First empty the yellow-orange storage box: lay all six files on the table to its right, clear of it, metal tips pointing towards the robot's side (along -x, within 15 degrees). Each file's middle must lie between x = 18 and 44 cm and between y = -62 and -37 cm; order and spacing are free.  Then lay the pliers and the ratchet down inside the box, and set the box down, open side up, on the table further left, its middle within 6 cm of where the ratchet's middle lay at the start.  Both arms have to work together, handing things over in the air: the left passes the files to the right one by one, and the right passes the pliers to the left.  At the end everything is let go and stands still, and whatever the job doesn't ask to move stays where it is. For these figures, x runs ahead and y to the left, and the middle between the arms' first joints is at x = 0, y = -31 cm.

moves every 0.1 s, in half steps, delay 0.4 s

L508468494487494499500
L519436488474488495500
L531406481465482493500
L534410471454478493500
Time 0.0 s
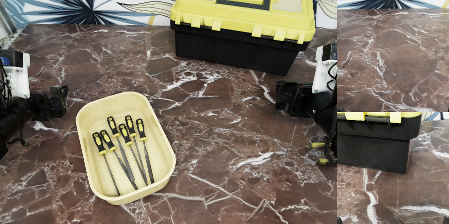C552 R575599346506540591600502493093 L427602352507535593600499493093

L534468447434472492460
L537510426422470495460
L541530416423468497460
L540528414431468500477
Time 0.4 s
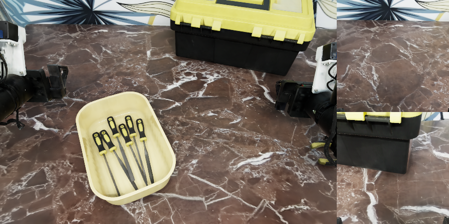C552 R575599346506540591600502493093 L434581353506537593600495496093

L524530427444470501487
L522530428450470503500
L527522428453470502500
L532510437461472501500
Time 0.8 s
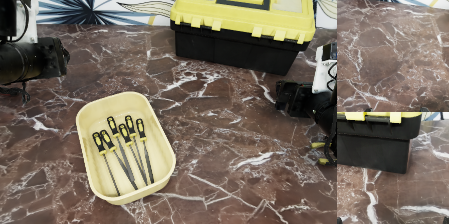C552 R575599346506540591600502493093 L446577346502563577599491505033

L539504436463474500500
L538506435461472501500
L538504439462474503500
L536504440462474503500
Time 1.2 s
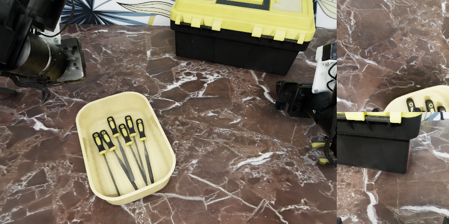C552 R575599346506540591600502493093 L456579338497579561598492515032

L531504438465476504500
L528504441467478503500
L523504445470482501500
L504502457477484503500
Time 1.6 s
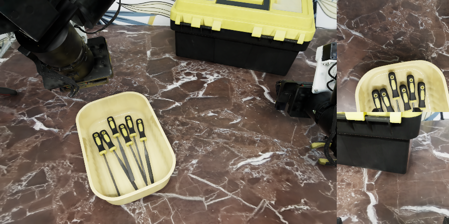C552 R575599346506540591600502493093 L466579331494588547597494525032

L502502462480488504500
L502500467483490505500
L507500469483492505500
L505500470484492504500
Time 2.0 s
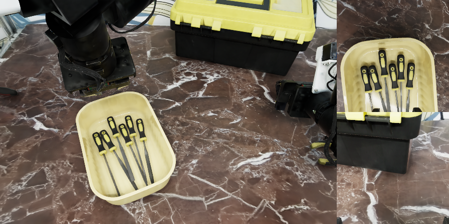C552 R575599346506540591600502493093 L473579326493593536594495533032

L503500471484492504500
L502500473484492504500
L505498474485494506500
L501500476487494505500
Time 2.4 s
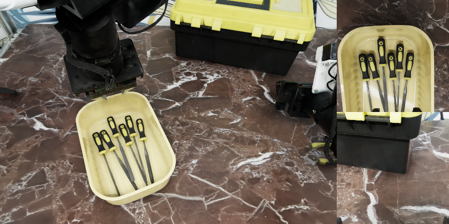C552 R575599346506540591600502493093 L475579324492595530593496536032

L495500476490496506500
L489500479492496506500
L489500483492498508500
L488498486494498507500
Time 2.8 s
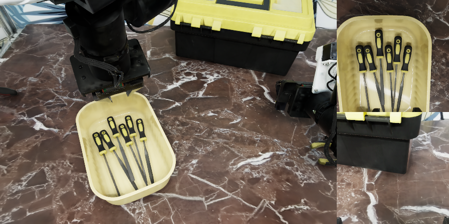C552 R575599346506540591600502493093 L478579322492596526592497538032

L488498486494498507500
L488498487494498507500
L491498489493498505500
L492500492
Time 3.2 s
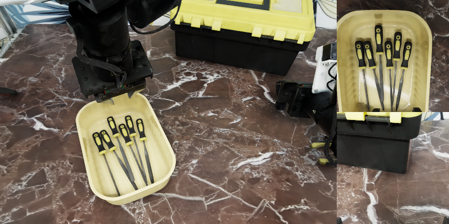C552 R575599346506540591600502493093 L478579321492596525592498539032

L496502495
L497502497
hold
hold
